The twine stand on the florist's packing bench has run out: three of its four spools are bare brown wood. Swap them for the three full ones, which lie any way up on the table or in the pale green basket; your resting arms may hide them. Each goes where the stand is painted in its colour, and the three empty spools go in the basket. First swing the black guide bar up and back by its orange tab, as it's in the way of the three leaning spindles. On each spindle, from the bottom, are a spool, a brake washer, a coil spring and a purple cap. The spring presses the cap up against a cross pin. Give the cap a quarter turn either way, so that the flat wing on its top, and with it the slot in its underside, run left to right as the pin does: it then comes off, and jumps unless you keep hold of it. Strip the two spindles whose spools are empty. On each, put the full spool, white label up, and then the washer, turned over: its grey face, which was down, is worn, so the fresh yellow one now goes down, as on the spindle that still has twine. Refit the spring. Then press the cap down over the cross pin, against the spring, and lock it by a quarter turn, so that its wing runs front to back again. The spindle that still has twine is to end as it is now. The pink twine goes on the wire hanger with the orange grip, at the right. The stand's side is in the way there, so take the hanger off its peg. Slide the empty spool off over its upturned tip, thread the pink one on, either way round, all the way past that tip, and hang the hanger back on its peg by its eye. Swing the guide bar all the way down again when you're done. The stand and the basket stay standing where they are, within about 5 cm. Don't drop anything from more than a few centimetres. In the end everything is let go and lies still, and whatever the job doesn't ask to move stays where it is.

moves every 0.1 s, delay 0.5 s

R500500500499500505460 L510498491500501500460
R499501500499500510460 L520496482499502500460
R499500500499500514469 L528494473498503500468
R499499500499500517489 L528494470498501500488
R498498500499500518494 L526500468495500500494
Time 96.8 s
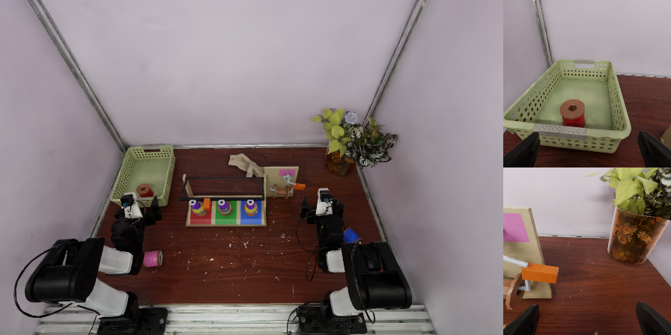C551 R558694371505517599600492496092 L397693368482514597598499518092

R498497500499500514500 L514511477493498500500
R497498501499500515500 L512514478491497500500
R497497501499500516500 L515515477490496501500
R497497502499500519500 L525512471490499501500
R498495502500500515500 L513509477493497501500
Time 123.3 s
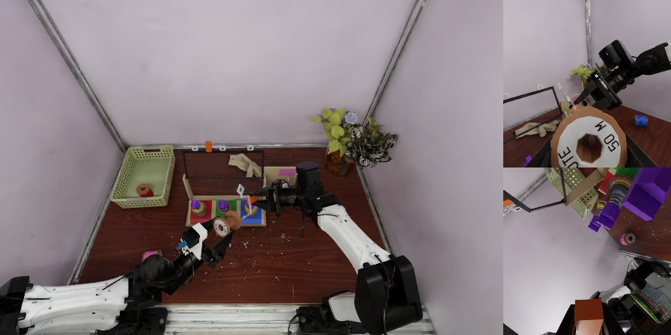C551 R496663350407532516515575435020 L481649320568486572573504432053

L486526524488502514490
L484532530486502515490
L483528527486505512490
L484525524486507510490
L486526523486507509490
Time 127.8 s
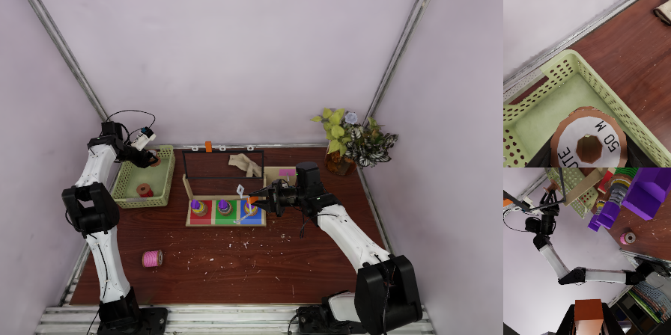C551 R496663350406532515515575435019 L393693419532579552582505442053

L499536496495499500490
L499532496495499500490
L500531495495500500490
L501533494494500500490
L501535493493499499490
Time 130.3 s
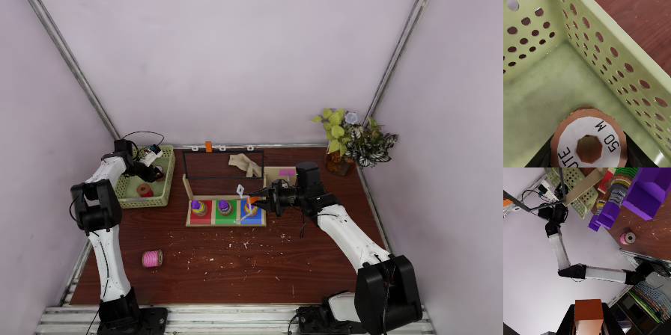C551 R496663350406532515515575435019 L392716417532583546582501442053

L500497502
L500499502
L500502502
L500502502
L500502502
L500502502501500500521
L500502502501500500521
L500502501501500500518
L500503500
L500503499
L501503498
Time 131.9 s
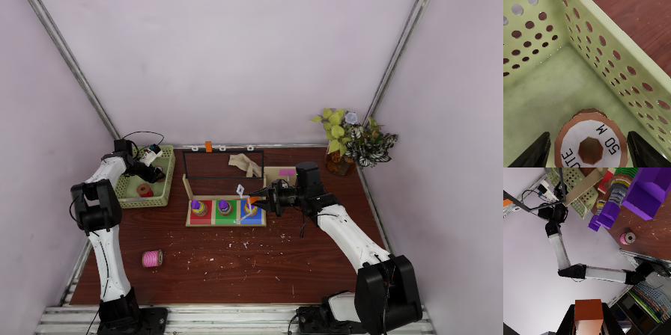C551 R496663350406532515515575435019 L392715417531582548582502442072

L499451462502509502513
L503462459501511501507
L507474455500513501500
L508482454499514500500
L509484451499514500500
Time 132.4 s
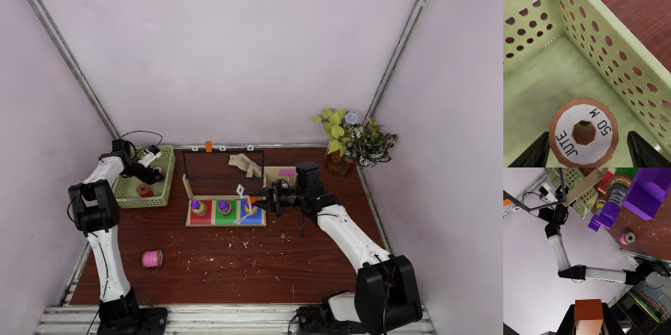C551 R496663350406532515515575435019 L391713413532584544581500442075

L509480452501515501500
L509478452502515501500
L509478453502515501500
L509481452501515500500
L509485450501515500500
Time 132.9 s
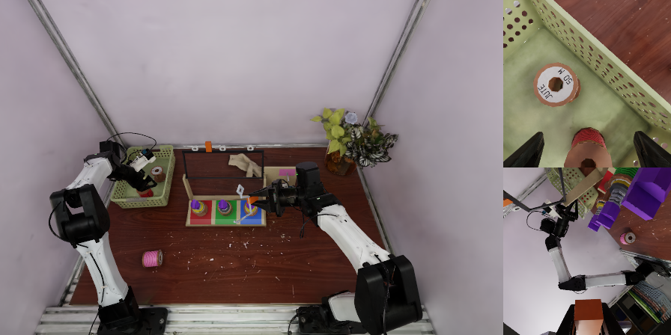C551 R496663350406532515515575435019 L391705398534586539574501433085

L510488449500515500500
L511489449500516500500
L511489450500516500500
L510491450500515500500
L510494448499515500500
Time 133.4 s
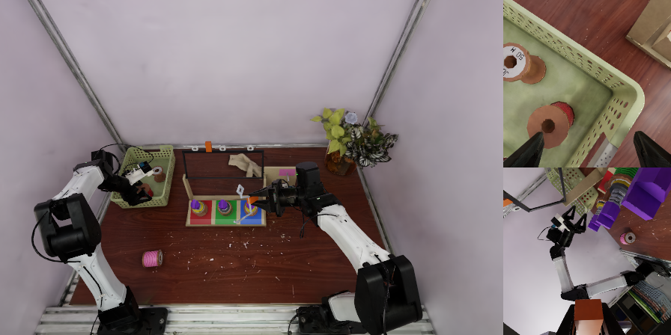C551 R496663350406532515515575435019 L393702380537587533562503422085

L510495448499515500500
L510497448498515500500
L510499448498515501500
L509500447498515501500
L508502446497515501500
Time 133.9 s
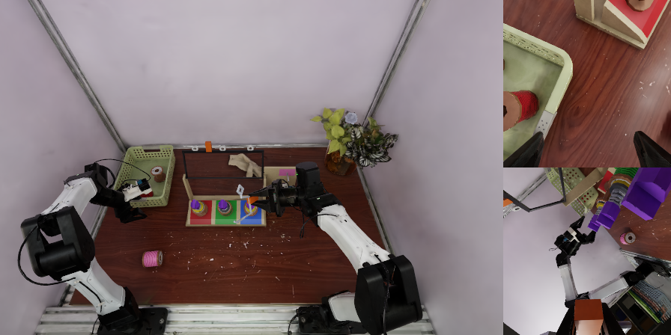C551 R496663350406532515515575435019 L395702362539589525547504412085

L507502446497515502500
L508503446497515502500
L508503447497515502500
L507500460497511501500
L509505469496509500500
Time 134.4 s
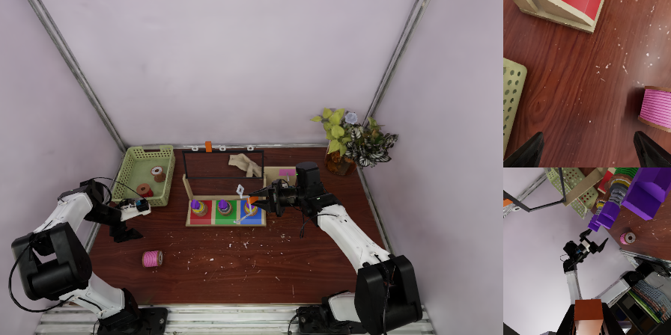C551 R496663350406532515515575435019 L398703344541589517532504405085

L511509474496507500500
L512512475496506499500
L510509480498505500500
L506504488500504501500
L506503492500503501500
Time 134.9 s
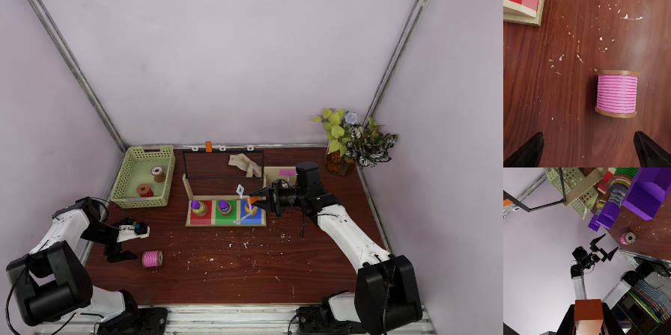C551 R496663350406532515515575435019 L399706329540591511517504402085

L506503494
L507505494
L507505495
L507505495
L506505495
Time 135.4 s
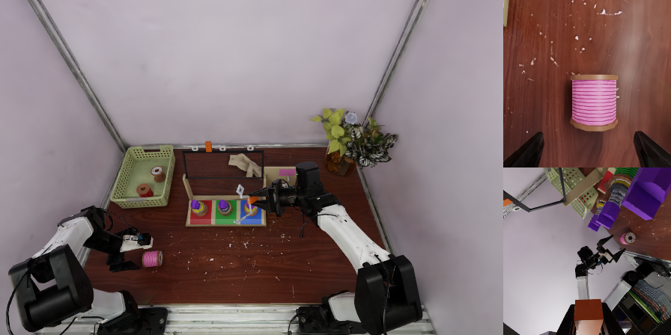C551 R496663350406532515515575435019 L402711322541591506512502401085

L505503495
L504500495497499499500
L504498494497499499500
L504498493496499498500
L504498493496499498500
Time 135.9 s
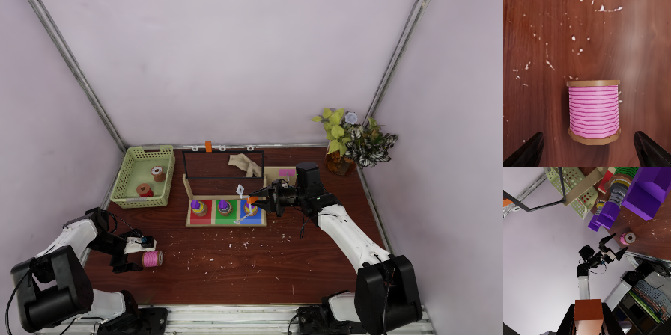C551 R496663350406532515515575435019 L403714322540591507509503400085

L504498493496499498500
L504498493497499498500
L504498494497500499500
L503498495
L502499496
L501499498
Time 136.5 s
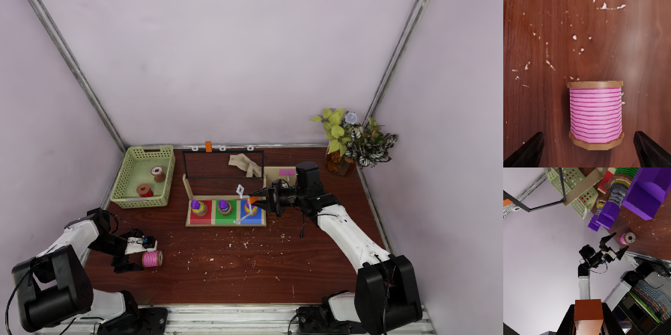C551 R496663350406532515515575435019 L403715323540591507509504401085

hold
hold
hold
hold
hold
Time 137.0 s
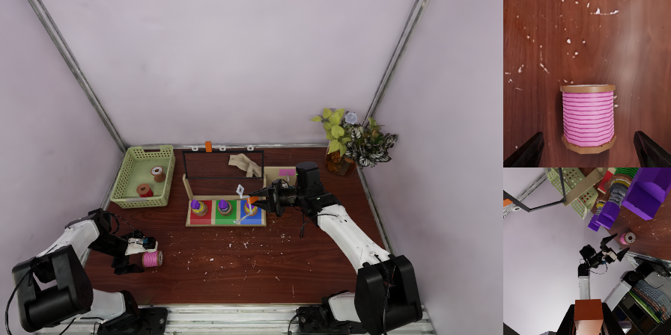C551 R496663350406532515515575435019 L405715321541591505509501400085

hold
R498499495504500502490 L502506501500499499500
R497498490508501503490 L504511501
R496494482515501506490 L506514503501498499500
R494484478523502508490 L506515506
